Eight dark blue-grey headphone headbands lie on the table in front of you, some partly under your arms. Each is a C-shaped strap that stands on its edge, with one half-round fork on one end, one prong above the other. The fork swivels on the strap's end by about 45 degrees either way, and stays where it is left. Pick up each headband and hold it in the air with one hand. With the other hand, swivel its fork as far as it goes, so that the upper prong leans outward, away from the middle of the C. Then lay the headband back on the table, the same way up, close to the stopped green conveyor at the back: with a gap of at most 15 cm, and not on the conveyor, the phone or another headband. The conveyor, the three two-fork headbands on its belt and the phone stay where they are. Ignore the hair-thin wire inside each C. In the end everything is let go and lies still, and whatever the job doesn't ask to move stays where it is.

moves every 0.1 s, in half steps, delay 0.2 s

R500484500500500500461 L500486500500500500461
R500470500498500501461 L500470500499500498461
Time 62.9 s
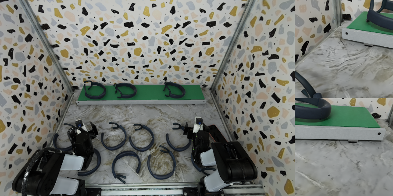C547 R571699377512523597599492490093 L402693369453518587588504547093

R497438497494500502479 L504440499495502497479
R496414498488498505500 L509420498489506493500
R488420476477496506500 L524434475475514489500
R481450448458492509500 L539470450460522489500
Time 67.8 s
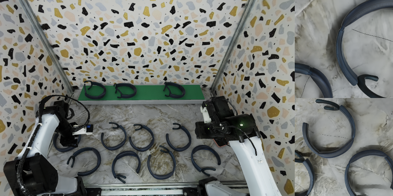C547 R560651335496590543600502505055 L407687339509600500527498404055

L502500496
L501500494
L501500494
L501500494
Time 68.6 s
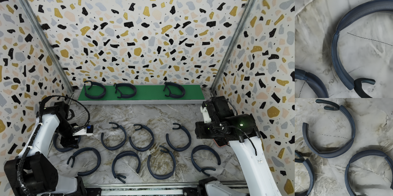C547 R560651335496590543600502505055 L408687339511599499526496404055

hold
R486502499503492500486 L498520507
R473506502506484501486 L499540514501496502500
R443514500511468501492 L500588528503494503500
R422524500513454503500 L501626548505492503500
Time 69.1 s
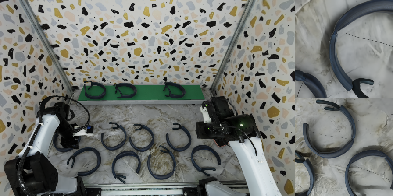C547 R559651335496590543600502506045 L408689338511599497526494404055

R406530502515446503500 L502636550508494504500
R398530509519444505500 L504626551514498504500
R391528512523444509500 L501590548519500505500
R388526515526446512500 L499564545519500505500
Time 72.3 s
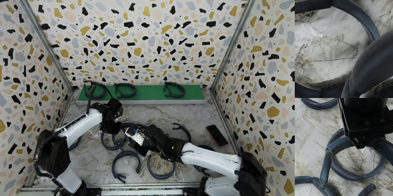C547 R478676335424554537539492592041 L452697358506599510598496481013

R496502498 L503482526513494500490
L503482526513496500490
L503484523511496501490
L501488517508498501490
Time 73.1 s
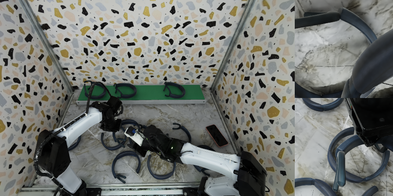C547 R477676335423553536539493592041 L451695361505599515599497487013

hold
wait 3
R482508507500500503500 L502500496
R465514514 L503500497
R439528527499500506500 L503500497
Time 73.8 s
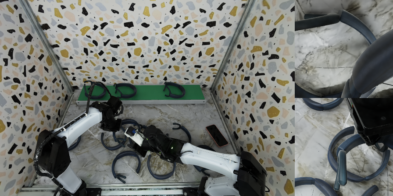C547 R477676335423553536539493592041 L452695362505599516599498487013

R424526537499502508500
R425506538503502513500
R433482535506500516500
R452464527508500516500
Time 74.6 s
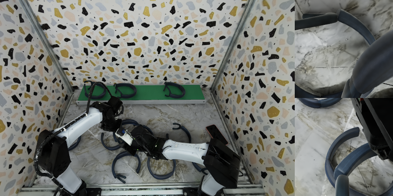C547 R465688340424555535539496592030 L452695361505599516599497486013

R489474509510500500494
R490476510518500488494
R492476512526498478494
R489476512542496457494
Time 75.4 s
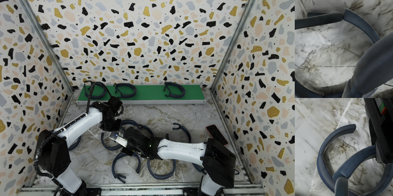C547 R463687340436563543532471590007 L451695361502599516599500487012

R483490496564486421494 L513498500501504494490
R484492493550488438494 L516498500499504493490
R482494491537488454494 L518498500501504492490
R485496489525484464494 L519498498500500490490
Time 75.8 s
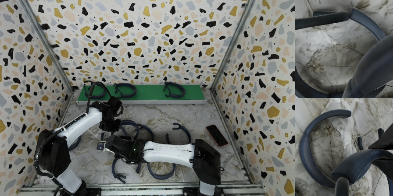C547 R460687339459569560511438578007 L449695361500599516599502487012

R484496484521482469494 L519498495498498491490
R483498483514482476540 L519498495498498491490
R482498481510482481540 L518498493498498491490
R487494477507484486530 L515498496498498491490
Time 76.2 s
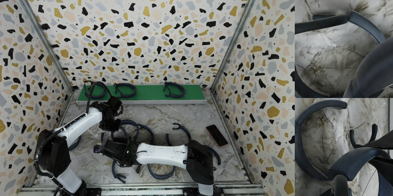C547 R459686340468567567503430571013 L450695362501599516599502485012

R502480490505494493500
R511466491 L495498504
R517456489503498500500 L494498505
R535428458495500507500 L474498516503494503490
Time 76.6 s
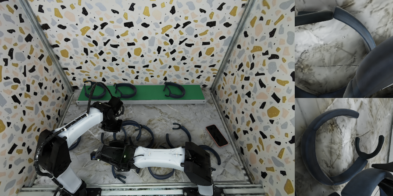C547 R457688335467567566494429570048 L453695360506599514599497486012

R552400431487504516500 L455496527503488503490
R604418453467536532500 L412494554504478502490
R648458484449566542500 L382492577505470503490
R669504516438590544506 L361492592505468503490
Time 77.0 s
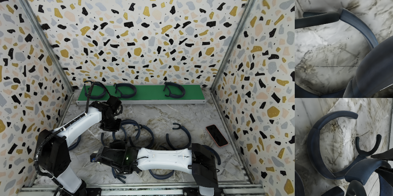C547 R459681329463568564497431572048 L450695362506599515599496490012

R669528532433604542506 L356494593504470505490
R651528526438610544500 L356496590502476506490
R639522515440612544500 L357496584502480506490
R633514510445616543500 L357498582501484507490
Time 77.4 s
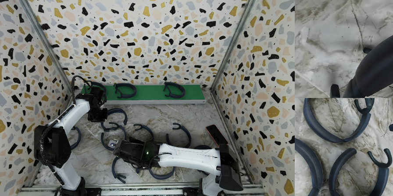C547 R480679330470576557542457580054 L428692378503598520599495513012

R630514510446618542500 L356498580499486506490
R629516508451622538500 L374534573501492507490
R629518505454624535500 L390570562501496507490
R626516505459624532500 L435610528497504505490
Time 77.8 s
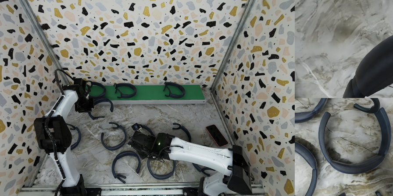C547 R497681334481585549586491550054 L404691395498597524596495527012

R625516503460624530500 L467622514499508506490
R623514502463626528500 L487602503501508504490
R622516500466626525500 L488578505504506505490
R624516499468626521500 L487544513507504505490
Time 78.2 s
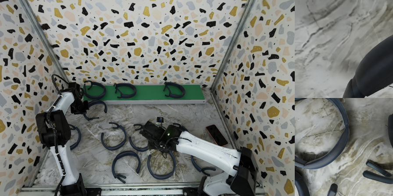C547 R512684337491591540599514491054 L393707398496598521595497530012

R625518498471626519500 L490528510505504503490
R627516499474622516500 L490520503
R627516496477618513500 L490520498498502501490
R606512493481590508500 L491520492
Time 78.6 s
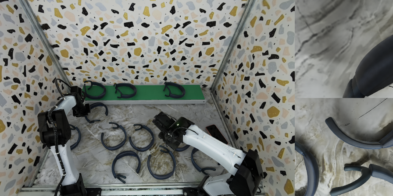C547 R528686342500595531570522432054 L393712400496597525595497530012

R585508487484566503500 L492520491
R553504479486536499500 L492518491
R535500474488518495500 L492518491
R528500471489508493500 L492518491
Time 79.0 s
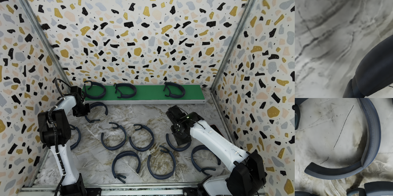C547 R540688346505597524531522407054 L393712401495597525595497530012

R525500471489504493500 L495516491
R525500471490504490500 L496512493
R527500473490502490500 L499506496
R525498477491502492500
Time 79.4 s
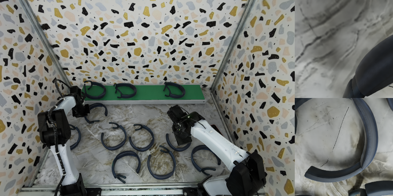C547 R541688346505597523526521406054 L392714400495597524596497529012

R520498481494502492500
R514498489496500495500
R508500494
R504500499
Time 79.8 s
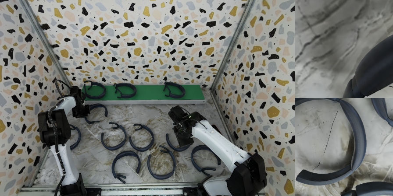C547 R543688343507598520525517405054 L392715400496597524596497528012

hold
R501500504
R501500504
hold
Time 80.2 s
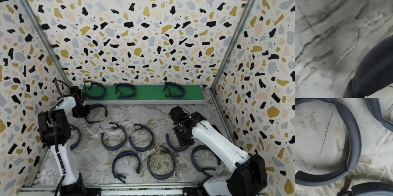C547 R544688342508598519525516405054 L392715400496597524596497529012

hold
R502520506 L497510500
R502540509504498502500 L494520499501498502490
R508588506504494502500 L496528501
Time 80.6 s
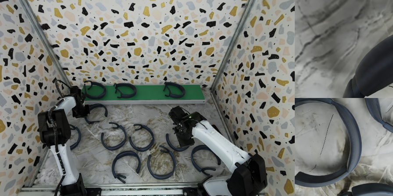C547 R544688342508598519525516405054 L392715400496597524596497529012

R511622507507490502500 L497530503
R508632516507492502500 L498522507
R501622533509496505500 L498516507
R490588547512498508500 L498508507501498502529
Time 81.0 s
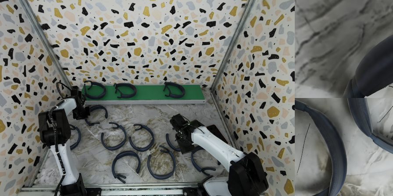C547 R549704339511598515527511404054 L391719399496597523596497529012

R489566546511500507500 L499502506501498502529
R487536537511500507500 L500498503500498500523
R486522527509500505500 L500496503
R491514518507500505460 L500482497
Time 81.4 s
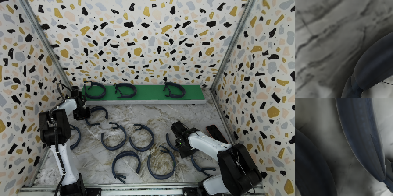C547 R550719341511598516527512405054 L391720399495597524596497529040

R493514511503500503460 L501466494
R495514507500500503465 L504422483503498500500
R497514500497498500481 L507374476506498501500
R499512498496500501481 L558358470516510500500
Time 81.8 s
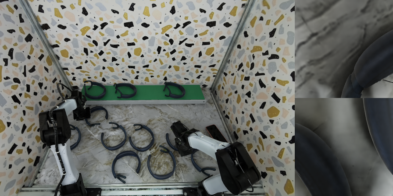C547 R549720344509598520527517405020 L392720398496597522596498529040

R499512496494500499481 L611362465524522501500
R499512496 L652390452523532499500
R499512498 L674422447519538495500
R497500497 L665432452521536493500
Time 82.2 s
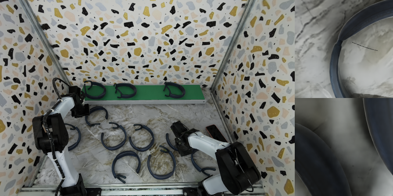C547 R549720344509598520527517405020 L399703393496596529597497523040

R499488496494498499490 L655432455524534491500
R494450499494486499490 L655424458528534487500
R490414503495472497490 L657420461528536484500
R458402524495440497490 L660422458527538483500
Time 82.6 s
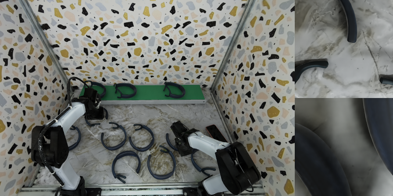C547 R549720343509598519527516405020 L427695384505593535600495499040

R428412536491412495490 L660426458526540484500
R416430536485394491490 L661428456523540484500
R409446531481386490490 L663426456522542482500
R412444531482390491490 L660426458517540483500
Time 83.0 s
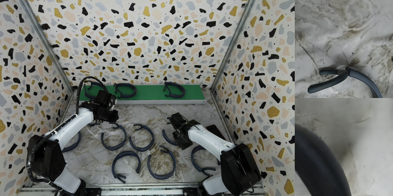C547 R544707349507598520552514415020 L452686377520588543596491475040

R409436534486394493490 L657418464519538482500
R420444529490418498490 L626426476516528484500
R434456518493442501490 L593452480510520490500
R462476501491466502490 L550474492505510493500
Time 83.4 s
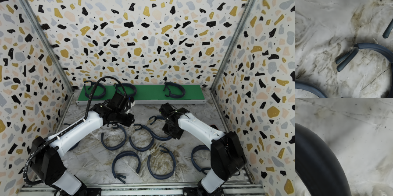C547 R532698357504598517587505451020 L477677369535584542587488452040

R474486493493480504490 L524478501503502495500
R478492492495488504490 L514478504503500495500
R478492495497492505490 L513476503503500495500
R476490499498494507490 L513478503503500495500
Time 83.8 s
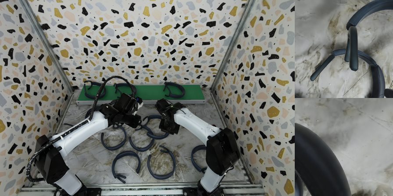C547 R529695358504599515594501467020 L485676366539583541583488446040

R476490502499496508490 L513478503503500495500
R478492502501496507490 L510482502
R487496500 L506490501
R493498501 L503496500
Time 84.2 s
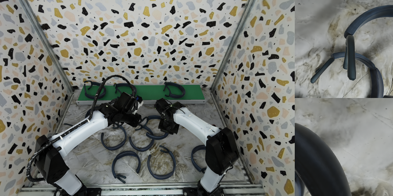C547 R527694358502599514595502469020 L486674367540582542583488446040

R496498501
hold
hold
hold
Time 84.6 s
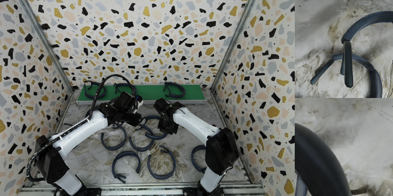C547 R526694358501599514595504470020 L486673367540581542583487446040

hold
L512512508
L524526516
L537548532499502498500
L541564544499502498500
L537556542
L531542537
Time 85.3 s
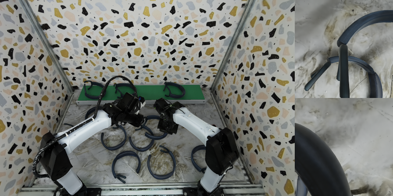C547 R526694358501599514595504470020 L489679369540583540583487446040

L522518526506500495500
L514508517505500496500
L509504511503500497460
L505502506500500497460
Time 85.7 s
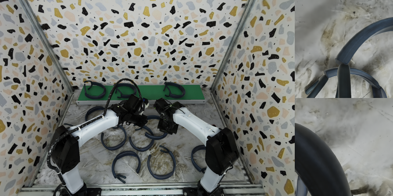C547 R526694358501599514595504470020 L493686374540583539583486445040

L504502505497500497482
L504500502495500494493
L503500503483500488493
L501498502472498485493
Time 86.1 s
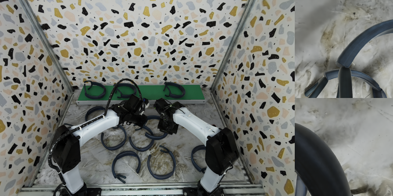C547 R526694357501599513595503469020 L494687374540583539583486445008

R498500504 L503494503449496472493
R498500504 L503492500429494465493
L501494502415492456493
L500498500406490456493
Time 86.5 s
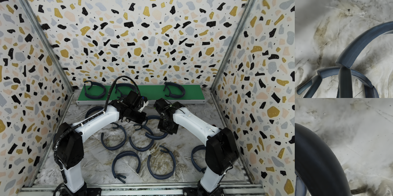C547 R526694358501599514595503469020 L494686375546585527582472450008

R496502493 L496504501405490457493
R495502491 L491508505407488460493
R494502489495496504490 L488512502425490469493
R492500491495496504490 L486514501444490479493
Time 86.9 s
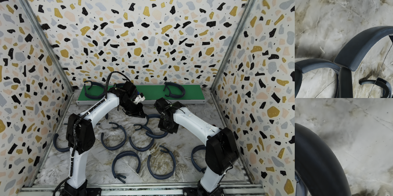C547 R527694359503599516595503468020 L494685379563578494574438472008

R492498491 L486510499461492488493
R494496492 L483506501467490488493
R495496497500494503490 L483506504472490492540
R495494497501494502490 L482506507478490492540
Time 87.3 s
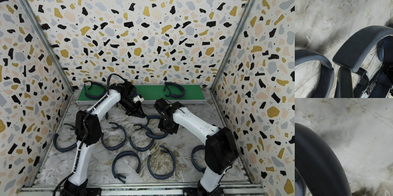C547 R527695358503599514594502467020 L494687380569569478568428488008

R496494498 L478502505482492494529
R508494506 L483494496486496496500
R513494510506508498490 L481486492489498496493
R513494510506508498490 L475486492487496497493
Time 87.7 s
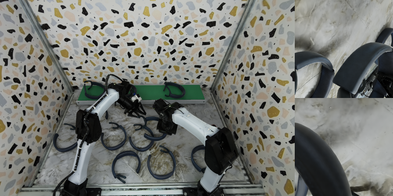C547 R524695356499599511596504472020 L491688383572566479567426494047

R511494507503506497490 L455470493497498503495
R509494505503506497490 L441452492506500508500
R508494506504506499490 L448440484512504508500
R507494505 L457440470513506510500
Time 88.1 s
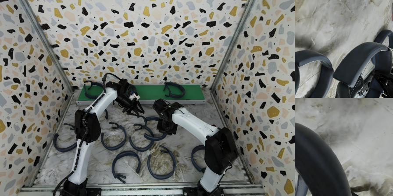C547 R524695357500599512596504472020 L489685384572566480567426495041

R505496503 L471452465508506509500
L479460468505506506500
R501504502 L484474474501504504500
R500504500 L487482477
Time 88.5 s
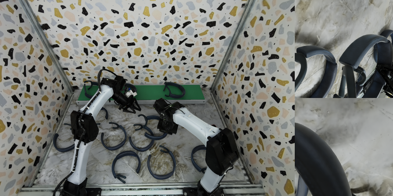C547 R525694357500599514595504470020 L484679384570569484569428490041

R500504500 L487484477
R500504500 L488484479
R500504500 L489484480
R500504500 L491488486
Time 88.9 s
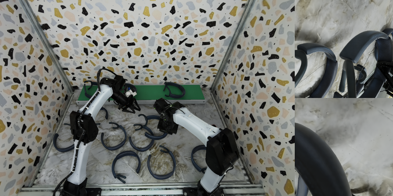C547 R525694357500599514595504470020 L484678384569570484570429490041

R499504498 L495496491
R499504498 L496506495
R499504498 L497510500
R499504498 L498506501
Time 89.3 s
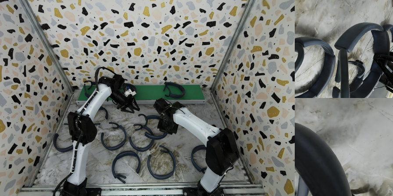C547 R525694357500599514595504470020 L483675381569571484570429488041

R500504497 L498502504
R500504497 L498502504
R500504497 L498502504
L500502503
hold
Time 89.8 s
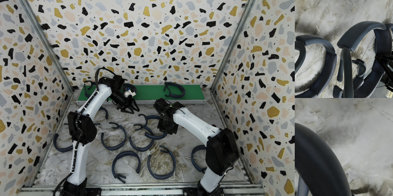C547 R525694357500599514595504470020 L482676381569571483570429489041

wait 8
R510504518500502500490 L487506500506502501500
R519508536500504500490 L472510497513504500500
R545520577502510499490 L428514476528510503500
R560526614504510499490 L392506460547516503500
R570526642507508499490 L361496448568528506500
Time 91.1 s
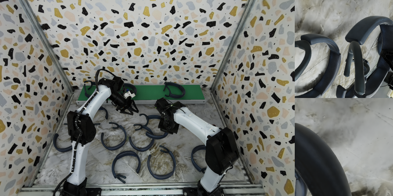C547 R528695359501599513594503467020 L480680380568571482570430489041

R574522652510502500490 L353494450583538512500
R576522652512496498490 L353508450587548521513
R577522649510494497490 L353522448585556528513
R560532619509494498490 L350528447582560536508
